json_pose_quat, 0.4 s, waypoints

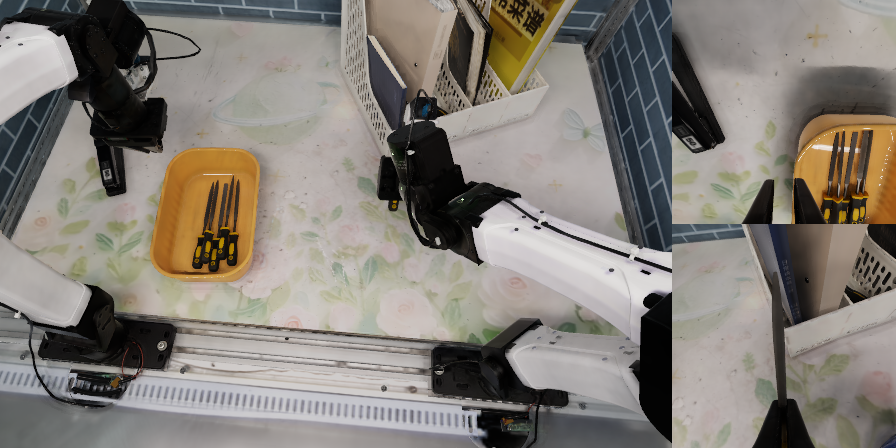R 307 -136 119, 77 17 -62, 13 -99 -12, 4. L 305 279 118, 12 1 -99, 9 -100 0, 17. Camera -96 -63 710, 43 3 -90, 9 -100 0
{"right": {"position": [0.307, -0.136, 0.119], "rotation": [0.080, -0.899, -0.033, -0.429], "gripper": 0.004}, "left": {"position": [0.305, 0.279, 0.118], "rotation": [0.004, -0.997, -0.047, -0.058], "gripper": 0.017}}

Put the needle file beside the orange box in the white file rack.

{"right": {"position": [0.353, -0.174, 0.190], "rotation": [0.135, -0.785, -0.075, -0.599], "gripper": 0.000}, "left": {"position": [0.304, 0.279, 0.118]}}
